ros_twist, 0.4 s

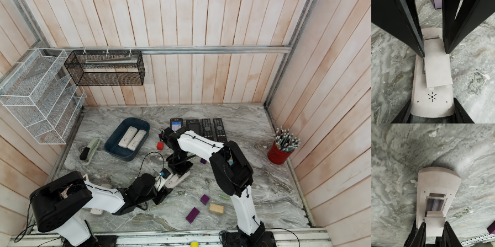R 268 -33 51, -16 11 -98, -66 -75 2, 24. L 228 17 13, 50 -60 -63, -77 -64 0, 48. Camera -138 -68 891, 64 -1 -77, -2 -100 -1

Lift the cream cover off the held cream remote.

right_twist: {linear: {x: -0.054, y: -0.091, z: -0.005}, angular: {x: 0.00, y: 0.00, z: -0.23}}
right_gripper: {position: 0.020}
left_twist: {linear: {x: 0.000, y: 0.000, z: 0.000}, angular: {x: 0.00, y: 0.00, z: 0.00}}
left_gripper: {position: 0.042}
